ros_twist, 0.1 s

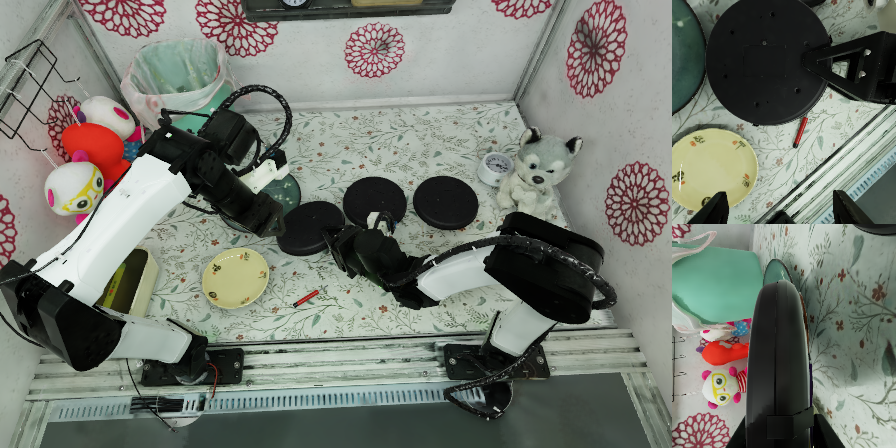R 245 25 104, 69 63 -35, -24 -25 -94, 32. L 207 138 220, 11 -34 -93, -59 -78 22, 64. Camera -198 -1 832, 55 1 -84, -1 -100 -2

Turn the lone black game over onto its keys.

right_twist: {linear: {x: 0.000, y: -0.002, z: -0.038}, angular: {x: 0.00, y: 0.00, z: 0.00}}
right_gripper: {position: 0.000}
left_twist: {linear: {x: 0.000, y: 0.000, z: 0.000}, angular: {x: 0.00, y: 0.00, z: 0.00}}
left_gripper: {position: 0.064}
